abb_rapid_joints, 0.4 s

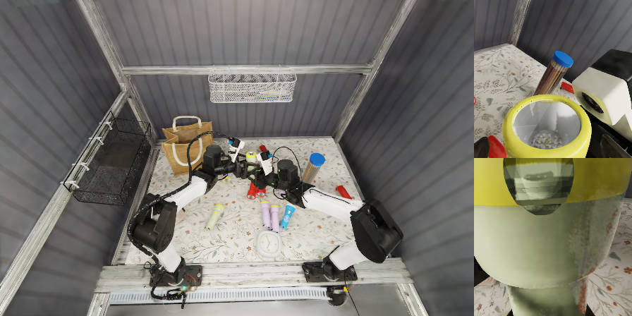R joints 32 88 50 20 -21 16, 353 -4 206, 54 78 -31, 68 -63 -38, 36. L joints -26 97 63 20 46 -17, 376 -11 251, 29 -94 -17, -83 -34 45, 88. Camera -120 57 903, 62 -1 -78, -2 -100 -1
T_ROB_R: MoveAbsJ [32.1,88.4,49.9,19.5,-20.6,15.6], vmax, fine, tool0;
T_ROB_R: g_MoveTo 35.9;
T_ROB_L: MoveAbsJ [-25.9,97.2,62.9,20.4,45.8,-17.0], vmax, fine, tool0;
T_ROB_L: g_MoveTo 88.5;

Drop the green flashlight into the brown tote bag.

T_ROB_R: g_MoveTo 0.0;
T_ROB_L: MoveAbsJ [-26.0,97.7,62.9,21.6,46.1,-17.7], vmax, fine, tool0;
T_ROB_L: g_MoveTo 88.7;
